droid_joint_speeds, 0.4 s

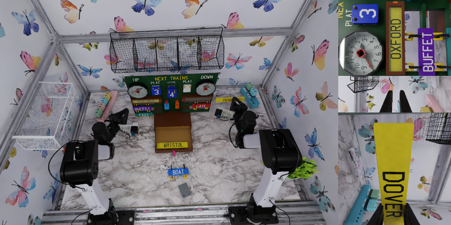R joints 0 112 46 63 -1 -90, 510 -305 159, 100 0 -6, 6 -1 100, 29. L joints 4 108 39 69 32 90, 463 250 172, 88 -47 -1, -1 0 -100, 9. Camera -89 36 945, 57 0 -82, -3 -100 -2

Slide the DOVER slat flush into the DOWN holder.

[0.00, 0.01, 0.00, 0.02, -0.01, 0.00, 0.81, 0.00, 0.00, 0.00, 0.00, 0.00, 0.00, 0.91]
